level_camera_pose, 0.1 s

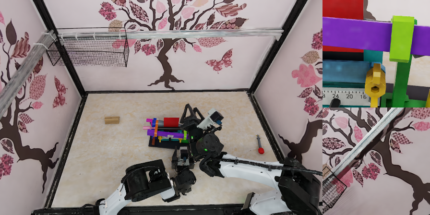R 122 566 460, -7 -20 98, 71 68 19, 47. L 97 806 404, 1 1 100, 100 -3 -1, 47. Camera 894, 0 77 64, 100 0 0
R530642365493480598571568519047 L524702351501501600600497499047

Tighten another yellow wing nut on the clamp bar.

L525702357505501600600504495046
